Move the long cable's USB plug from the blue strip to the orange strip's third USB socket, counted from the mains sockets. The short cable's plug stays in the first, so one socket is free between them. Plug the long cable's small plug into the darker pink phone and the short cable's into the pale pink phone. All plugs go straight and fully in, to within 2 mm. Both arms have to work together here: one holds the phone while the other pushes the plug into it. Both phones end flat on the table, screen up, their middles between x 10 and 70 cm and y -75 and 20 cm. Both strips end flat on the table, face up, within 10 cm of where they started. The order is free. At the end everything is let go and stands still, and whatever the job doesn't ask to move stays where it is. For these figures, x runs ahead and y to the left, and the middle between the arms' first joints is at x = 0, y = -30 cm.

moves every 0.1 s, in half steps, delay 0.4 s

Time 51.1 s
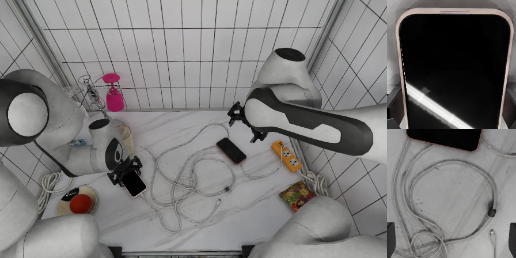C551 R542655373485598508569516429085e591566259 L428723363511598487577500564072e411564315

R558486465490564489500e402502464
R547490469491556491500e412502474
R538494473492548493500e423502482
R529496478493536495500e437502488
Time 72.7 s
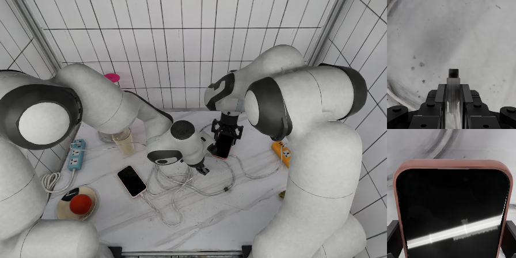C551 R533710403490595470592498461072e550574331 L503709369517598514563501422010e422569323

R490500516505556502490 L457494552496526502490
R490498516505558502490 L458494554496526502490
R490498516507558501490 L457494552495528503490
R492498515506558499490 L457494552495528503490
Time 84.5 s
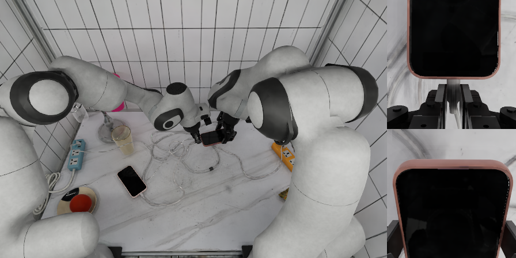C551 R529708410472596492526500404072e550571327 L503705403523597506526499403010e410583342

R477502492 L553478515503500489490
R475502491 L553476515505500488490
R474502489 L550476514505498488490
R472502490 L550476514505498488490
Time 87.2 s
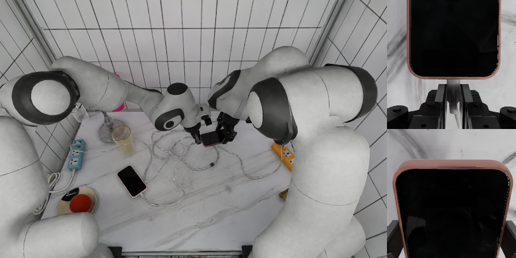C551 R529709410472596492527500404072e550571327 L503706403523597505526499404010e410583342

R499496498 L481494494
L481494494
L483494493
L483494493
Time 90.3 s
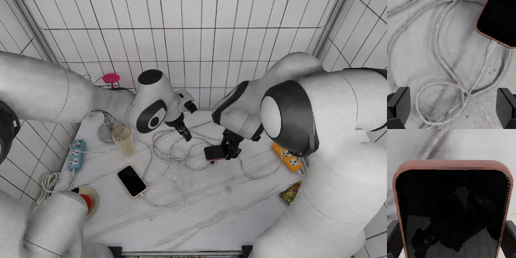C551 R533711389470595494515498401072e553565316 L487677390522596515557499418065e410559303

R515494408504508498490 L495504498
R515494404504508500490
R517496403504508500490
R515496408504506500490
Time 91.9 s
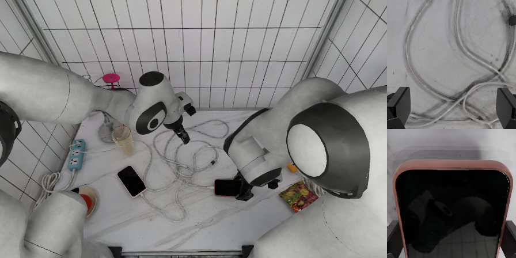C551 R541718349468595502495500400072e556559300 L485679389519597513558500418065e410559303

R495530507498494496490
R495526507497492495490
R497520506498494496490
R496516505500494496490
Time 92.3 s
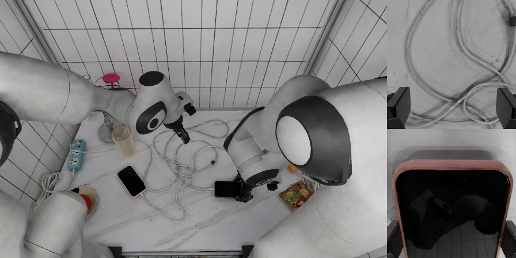C551 R541721349468595502495501400072e554560304 L485679389519597513558500418065e410559303

R496514505500494496490
R496512505500494496490
R496512505500494496490
R496512505500494496490
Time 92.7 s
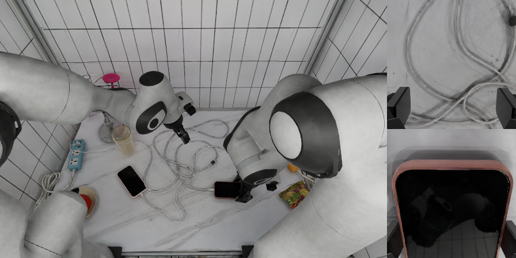C551 R541723349469595502495500400072e553561307 L485679389519597513558500418065e410559303

R496510502
R498506501
R498504501
R497504499
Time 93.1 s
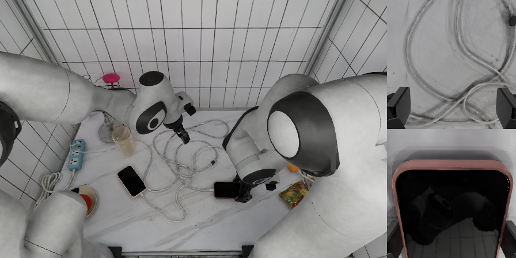C551 R541723350470595501497500400072e552562308 L485679389519597513558500418065e410559303

R497504499
R499504498 L496504509
R499504498 L492508515
R499504498 L490510519
R499504498 L491510521
R499504498 L492510523
R499504498 L493508522
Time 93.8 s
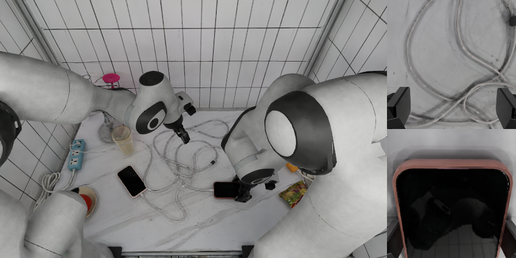C551 R541724350470596501498501400072e552562309 L485679389519597513558500418065e411559303

R499504498 L493508522
R497504499 L496504518
R497504499 L496502514
R499504498 L498500510
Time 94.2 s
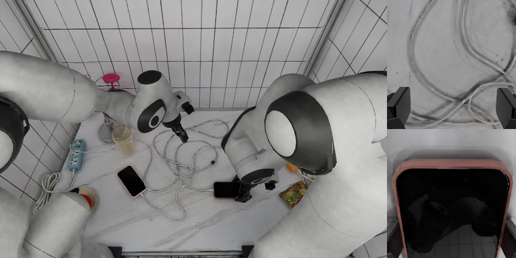C551 R541724350470596501498501400072e552562309 L483680391519597512558498419065e413559304

R499504498 L497500508
R499504498 L499500507
R499504498 L498502505
R497504499 L498502505
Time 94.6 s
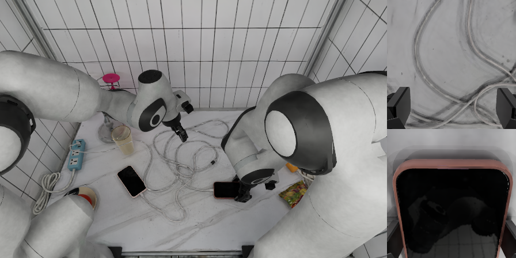C551 R541724350470596501498501400072e552562309 L483681393519598512558499419065e414560304

R497504499 L500500504
R499504498
R499504498
R499504498
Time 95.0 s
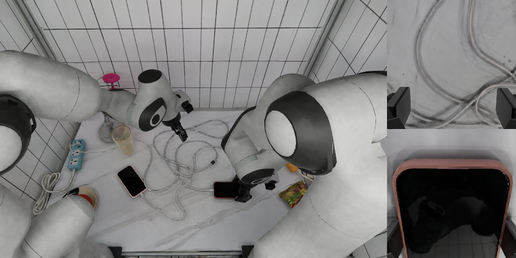C551 R541724350470596501498501400072e552562309 L482681393519597512558499419065e414560305

R499504498
R499504498
R499504498
R499504498
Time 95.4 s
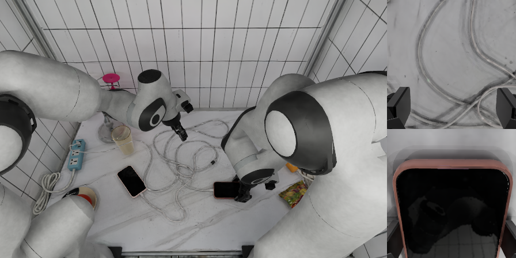C551 R541724350470596501498501400072e552562309 L483681394519597513558500418065e414560305

R499504498 L499502498
R499504498 L499502498
R499504498
R499504498
R497504499
R499504498
R499504498
R499504498 L493504499e504500495
R499504498 L477510499499502507500e511498492
R499504498 L449520497499506514500e519496485
R499504498 L418526495497512524500e530496475
R499504498 L387526492494516532500e540494463
R497504499 L360516488492518540500e547492448
R497504499 L343498485491520543500e552492432
R499504498 L331476480492522545500e553492416
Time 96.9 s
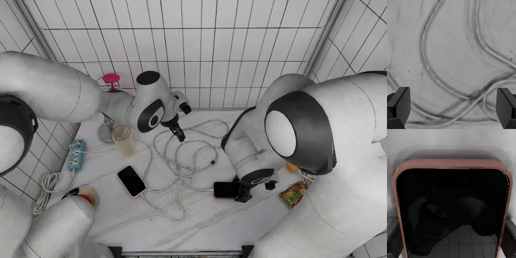C551 R541724350471596501498501400072e552562309 L479683394517598513556501417065e415560304

R499504498 L323452473491524543500e552492401
R499504498 L327428462491524539500e544494386
R499504498 L337408452490524532500e533496374
R499504498 L351392440491524525500e521500364
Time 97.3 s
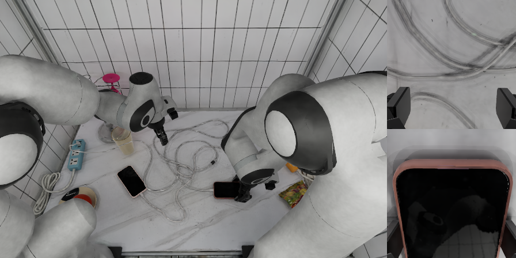C551 R541724350471596501498501400072e552562309 L459686393501600508547507412065e419559299

R499504498 L370386428488526515500e505504359
R499504498 L390388415488526507500e491510358
R499504498 L410398407489526497500e476516359
R499504498 L431410403490528489500e463520366
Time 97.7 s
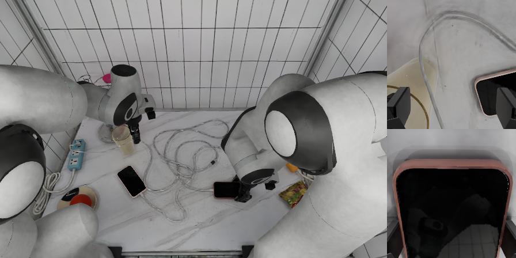C551 R541724350471596501498501400072e552562309 L433678391485599505535510407065e424558286

R499504498 L449426403489528483500e453524376
R499504498 L466442405490530481500e447528390
R499504498 L478456412491528478500e445528405
R499504498 L489470422492526480500e449528421
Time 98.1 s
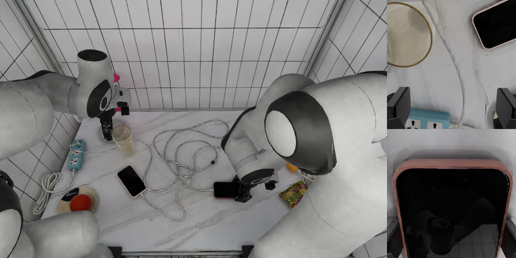C551 R541724350471596501498501400072e552562309 L416661382482598503523507403065e422559268

R499504498 L496480437492520481500e457524439
R499504498 L500490453493516488500e470518459
R499504498 L503496467494510492500e483510477
R499504498 L504500478494506497500
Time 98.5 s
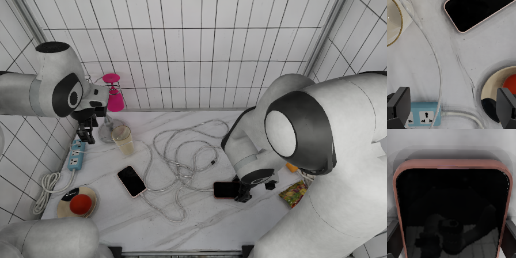C551 R541724350471596501498501400072e552562309 L409652371492600502510503400065e415562253

R499504498 L504502482495502498500
R499504498 L505502484495502498500
R499504498 L503502485495500498500
R499504498 L502500487
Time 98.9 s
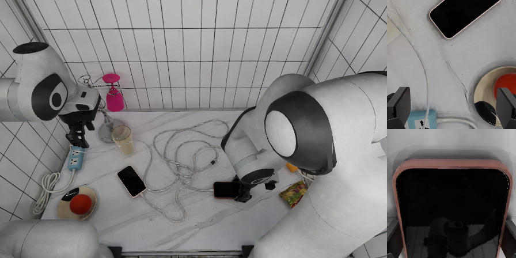C551 R541724350471596501498501400072e552562309 L408650366499600502502502400065e410564247

R499504498 L503498492
R499504498 L503498496
R499504498
R499504498
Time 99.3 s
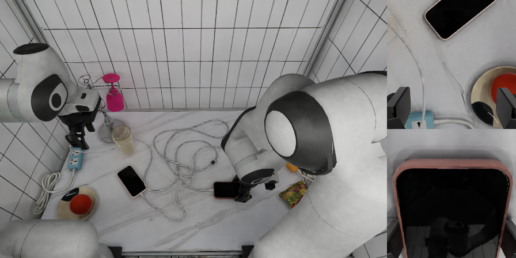C551 R541724350471596501498501400072e552562309 L409650365499600500502500400065e410564246

R499504498
R499504498
R499504498
R499504498 L494504501500494500500
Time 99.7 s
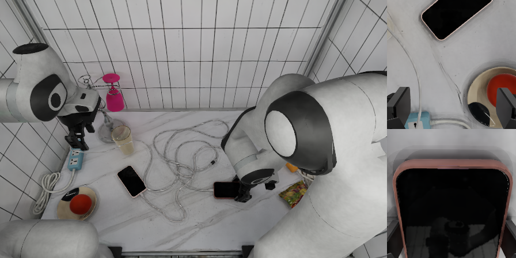C551 R541724350471596501498501400072e552562309 L409650364499600499502499400065e410565246

R499504498 L487510500501486497500
R499504498 L473518501503470496500
R499504498 L462526500503458496500
R499504498 L452532503504450495500
R499504498 L449536506507446496500
R499504498 L450536508507444496500
R499504498 L450536508507444496500
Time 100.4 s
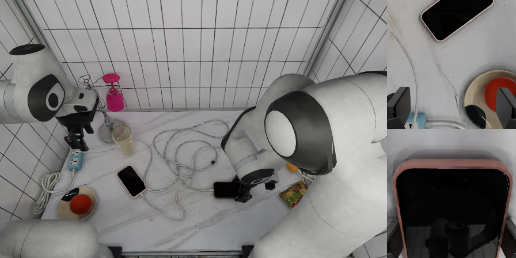C551 R541724350471596501498501400072e552562309 L408651363502600499508499400065e410565246

R499504498 L450536508507444496500
R499504498 L449538511507444496500
R499504498 L449538511507442496500
R499504498 L450540513507442496500
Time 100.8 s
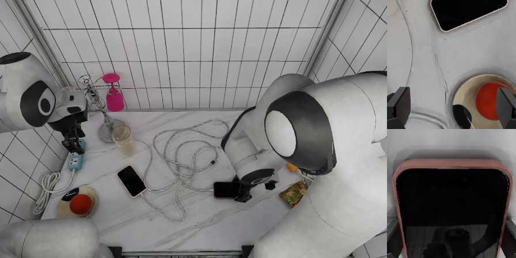C551 R541724350471596501498501400072e552562309 L401655363505600501532499405065e413565246

R499504498 L448540514506442495500
R499504498 L449542515504444495500
R499504498 L448542518504444495500
R499504498 L449544520504444495500
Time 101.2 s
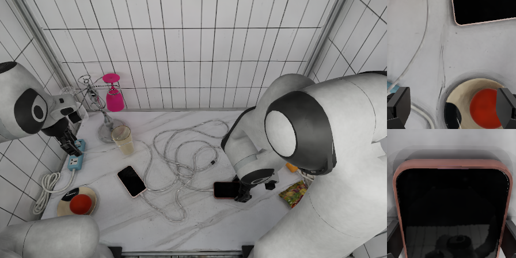C551 R541724350471596501498501400072e552562309 L395659362507600505555500417065e415564246

R499504498 L444548523505444497500
R499504498 L441552524506444499500
R499504498 L436558529506444499500
R499504498 L433564531506444499500
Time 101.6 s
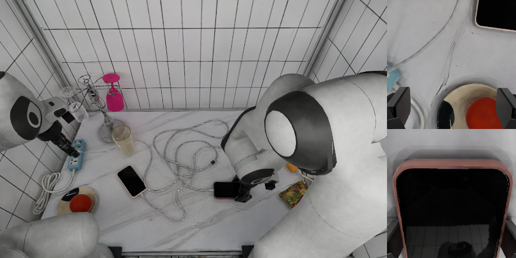C551 R541724350471596501498501400072e552562309 L389663363509599510575499434065e417563249

R499504498 L431568536504444500500
R499504498 L430570539505444502500
R499504498 L432572543505444502500
R499504498 L437570544505446502500
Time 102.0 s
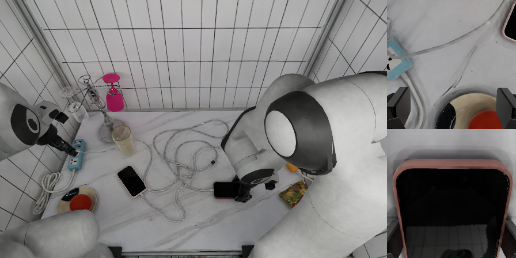C551 R541724350471596501498501400072e552562309 L381669366508598516590500456065e417561255

R499504498 L453556536503460501500
R499504498 L459548533503464501500
R499504498 L461540534503470501500
R499504498 L462534536504472503500
